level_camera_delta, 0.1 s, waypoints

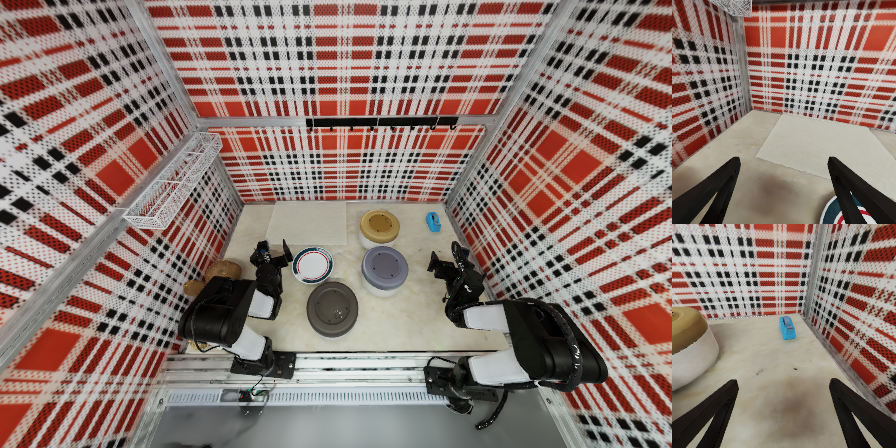R 421 678 398, 20 21 96, 98 -3 -20, 93. L -251 648 431, -23 3 97, 97 -6 24, 93. Camera 796, 0 77 64, 100 1 0

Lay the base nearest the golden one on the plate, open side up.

R474489503494503540500 L577514513483548522500
